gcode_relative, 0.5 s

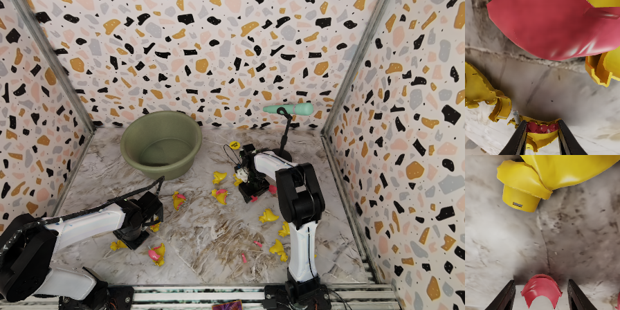R 353 -189 17, -2 0 -100, 54 -84 -1, 54. L 181 250 23, 11 31 -94, -58 -75 -31, 31. Camera -161 -72 876, 65 -4 -76, -2 -100 3

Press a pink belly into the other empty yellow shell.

T1 G91 G1 X0.0 Y0.0 Z0.0 A0.0 B0.0 C0.0 S54.2
T2 G91 G1 X-0.8 Y2.0 Z0.6 A0.5 B0.7 C0.2 S0.0
